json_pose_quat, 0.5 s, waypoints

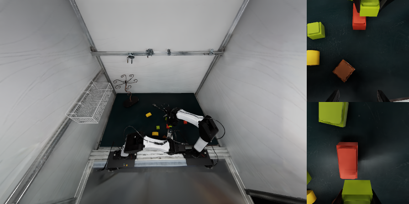R 244 -117 68, 2 2 -100, -16 -99 -2, 31. L 102 -77 72, 61 -10 -78, -16 -99 0, 52. Camera -133 65 886, 64 -1 -77, -2 -100 0
{"right": {"position": [0.244, -0.117, 0.068], "rotation": [0.011, -0.997, 0.081, -0.008], "gripper": 0.031}, "left": {"position": [0.102, -0.077, 0.072], "rotation": [0.027, 0.941, -0.076, 0.328], "gripper": 0.052}}

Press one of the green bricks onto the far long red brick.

{"right": {"position": [0.254, -0.102, 0.058], "rotation": [0.020, -0.996, 0.086, -0.016], "gripper": 0.000}, "left": {"rotation": [0.026, 0.941, -0.076, 0.328], "gripper": 0.054}}
